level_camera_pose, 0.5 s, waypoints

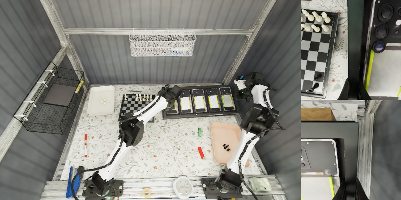R 589 766 656, -3 87 50, 100 0 7, 15. L 94 782 576, -4 87 49, 100 0 8, 15. Camera 883, 0 78 63, 100 0 0
R647692414497587550600500507015 L524695394496587549600500508015

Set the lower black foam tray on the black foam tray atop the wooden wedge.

R647692415496586550600500508026 L524695395496586551600500508026
